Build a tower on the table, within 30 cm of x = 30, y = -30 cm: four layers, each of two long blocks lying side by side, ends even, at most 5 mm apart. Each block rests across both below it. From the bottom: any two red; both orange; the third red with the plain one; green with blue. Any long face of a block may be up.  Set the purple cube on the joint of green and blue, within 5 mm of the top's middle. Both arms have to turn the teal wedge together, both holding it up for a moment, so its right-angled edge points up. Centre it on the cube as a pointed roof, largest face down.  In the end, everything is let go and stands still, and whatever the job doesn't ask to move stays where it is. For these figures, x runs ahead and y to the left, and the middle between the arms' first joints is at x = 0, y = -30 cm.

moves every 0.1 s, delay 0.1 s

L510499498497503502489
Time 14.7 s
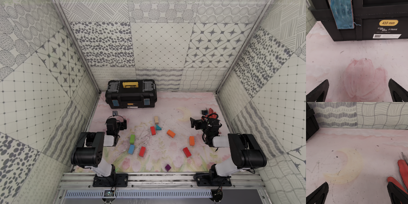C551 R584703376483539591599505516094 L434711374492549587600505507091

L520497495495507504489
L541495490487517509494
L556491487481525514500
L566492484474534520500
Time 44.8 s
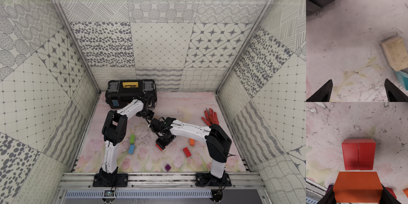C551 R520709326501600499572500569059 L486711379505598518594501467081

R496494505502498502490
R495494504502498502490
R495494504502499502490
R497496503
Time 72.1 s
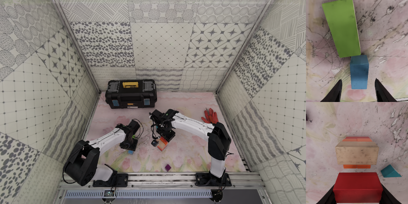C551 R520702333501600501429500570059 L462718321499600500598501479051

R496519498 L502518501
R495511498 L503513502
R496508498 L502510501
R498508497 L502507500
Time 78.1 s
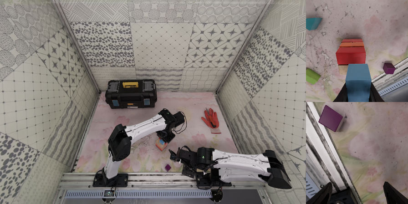C551 R550708294492598515531488594082 L517693327499600500571501429028

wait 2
L500504500
L501509500500501499490
L501514500
L500520499
L500519500
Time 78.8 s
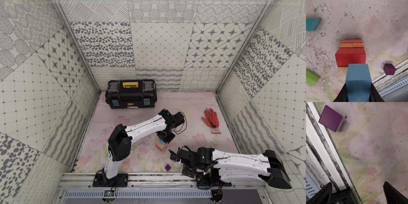C551 R550708294492598515531488594082 L517696327498600500570501429028

L501517501
L502512502
L502510501
L501507501
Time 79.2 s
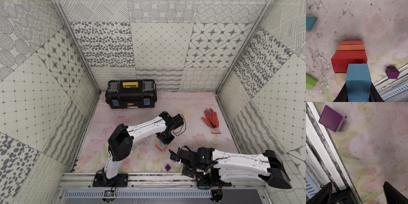C551 R550708294492598515531488594082 L517699327499600500570501429028

L500505501
L499505500
L498505499
L498505499
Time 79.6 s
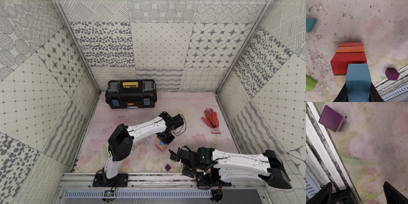C551 R550708294492598515531488594082 L518700327499600500570501429028

L499502500
hold
L500498501
hold
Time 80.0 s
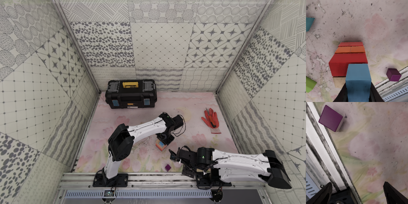C551 R550708294492599515531488594082 L518701327499600500570501429028

hold
L499498500
L499498500
L500498500
L500498500
L500498500
L500498500500500500540
L500498500500500500540
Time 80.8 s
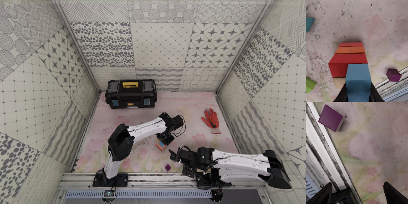C551 R550708294492599515531488594082 L518701327499600500570501429043

L500498500500500500540
L500499500500500500517
L500499500500500500508
hold
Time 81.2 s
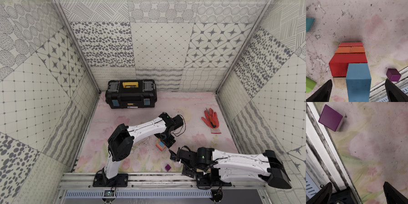C551 R550708294492599515531488594082 L518701327499600500570501429083

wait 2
L500485500
L500471500
L487466504500503500500
L473470506500507501500
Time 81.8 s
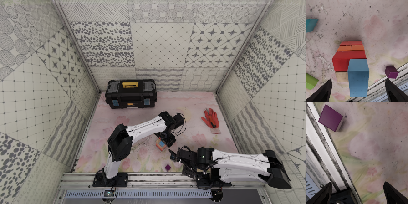C551 R550708294492599515531488594082 L517693328501600502569500427083

L446488509499516503500
L428503514499524503500
L417517516499533504500
L421521521500540502500
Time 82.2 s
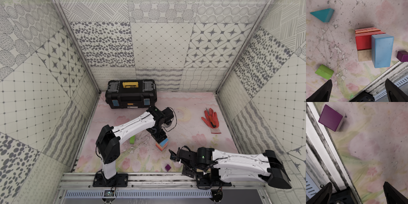C551 R550708294492599515531488594082 L492691332498600499555500416083

L428527524502545500500
L430533525502548499500
L441545522502546499500
L451553521503543499500
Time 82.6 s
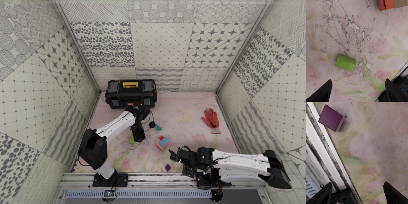C551 R550708294492599515531488594082 L470700337498600498526498404083

L472549517504535498500
L488540515504527498500
L500526515505518498500
L503520511503510499500
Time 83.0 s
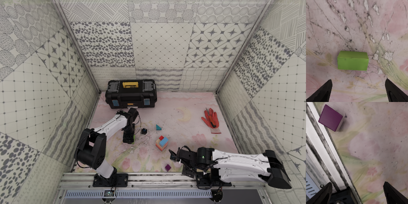C551 R550708294492599515531488594082 L462711340499600501499501400083

L502516506501505500500
L501514502499503500500
L500512500
L499512498497501501500
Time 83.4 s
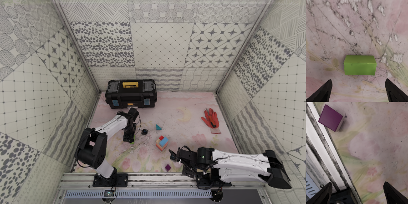C551 R550708294492599515531488594082 L463712342501600504494504400083

L499512497497500501500
L499512497497500501500
L499510498497500501500
L500505499
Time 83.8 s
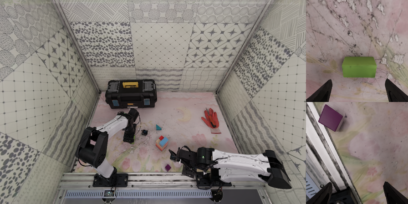C551 R550708294492599515531488594082 L462715341500600502494502400083

hold
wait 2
L500504500
L500509501
L500515500
